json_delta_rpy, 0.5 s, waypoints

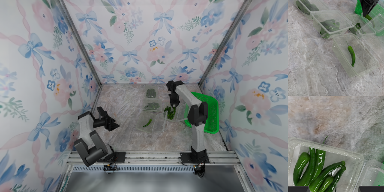R 365 -195 102, 5 -16 -99, -7 -98 16, 16. L 204 281 128, 45 -79 -41, -70 -60 39, 74. Camera -126 59 886, 62 1 -78, 1 -100 -1

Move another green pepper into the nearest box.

{"right": {"position": {"x": 46.9, "y": 60.8, "z": 62.8}, "rotation": {"roll": 14.6, "pitch": -24.5, "yaw": -10.1}, "grip": 0.19}, "left": {"position": {"x": 0.3, "y": -0.1, "z": 0.2}, "rotation": {"roll": -0.1, "pitch": -0.1, "yaw": 0.0}}}
